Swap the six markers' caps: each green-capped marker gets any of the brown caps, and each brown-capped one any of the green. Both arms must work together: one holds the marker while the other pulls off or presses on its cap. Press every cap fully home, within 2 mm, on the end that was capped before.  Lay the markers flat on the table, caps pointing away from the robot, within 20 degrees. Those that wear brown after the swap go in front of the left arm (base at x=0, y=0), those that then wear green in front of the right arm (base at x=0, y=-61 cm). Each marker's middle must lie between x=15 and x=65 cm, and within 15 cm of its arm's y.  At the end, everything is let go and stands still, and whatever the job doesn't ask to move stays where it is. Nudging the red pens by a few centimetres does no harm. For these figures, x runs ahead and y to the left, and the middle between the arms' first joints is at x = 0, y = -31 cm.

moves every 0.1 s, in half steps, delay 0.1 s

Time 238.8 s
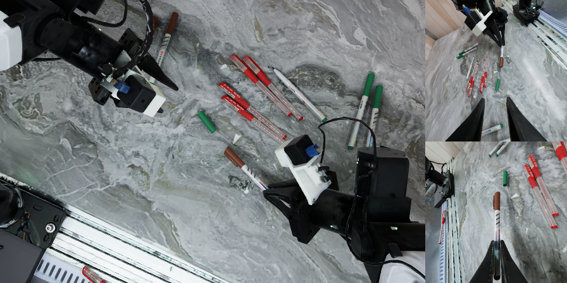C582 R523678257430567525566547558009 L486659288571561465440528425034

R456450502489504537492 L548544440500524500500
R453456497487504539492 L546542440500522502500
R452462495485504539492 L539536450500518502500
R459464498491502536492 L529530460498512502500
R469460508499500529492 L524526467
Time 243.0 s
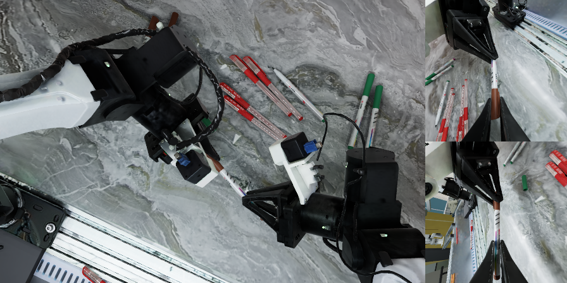C582 R514669254417553520555570545009 L502671268562562452426526438012

R509532421442504495492 L464520580528472529490
R510538415440504495492 L463526582528470531490
R510542415440504495492 L465530582528472529490
R510544415442504495492 L464530580530472529490
R511544417442504495492 L463530584530472527490
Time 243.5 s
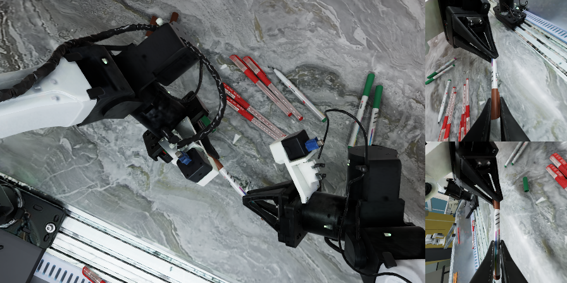C582 R514668254417553519555571544009 L502670268561563453426524437012

R511544417442504495492 L460530587530472527490
R508542433455504496492 L453528586526480519490
R503540451467502498492 L449526585523488512490
R502538467478502500492 L446526578517496505490
R494526489494498503492 L457514551507508495490
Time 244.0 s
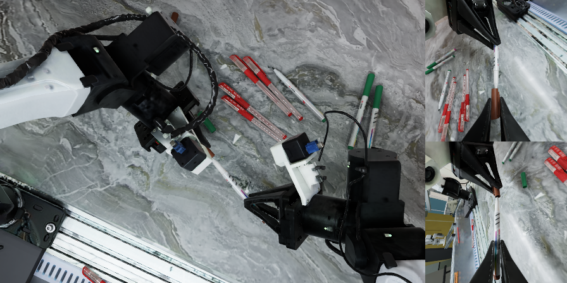C582 R515671250418555516557573538009 L496673278562568461430525433012

R492508524513498506492 L475502509493518487490
R491498538523498506492 L484490491484520483490
R491496528518498507492 L491496487478514494490
R491498516509498506492 L495510485473508507490
R493502503501498506492 L494528481467504521490
